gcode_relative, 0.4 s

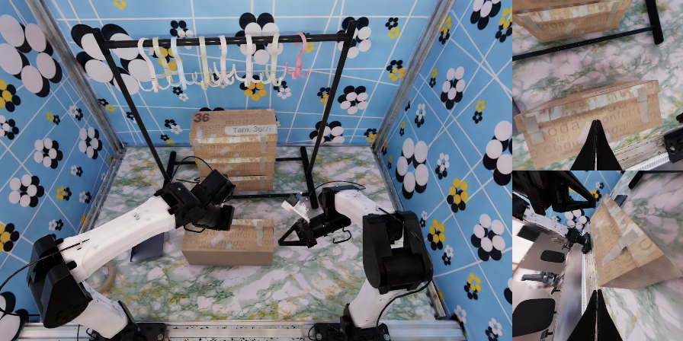R 219 -123 151, -24 90 -37, 62 -15 -77, 0. L 271 50 183, 36 -22 -91, -24 -96 13, 0. Camera -118 -51 879, 64 1 -77, 0 -100 -1

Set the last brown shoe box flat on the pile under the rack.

T1 G91 G1 X3.3 Y-6.1 Z-6.1 A-1.5 B-7.7 C1.8 S0.0
T2 G91 G1 X-4.5 Y48.6 Z0.2 A-1.3 B-3.5 C-10.5 S0.0
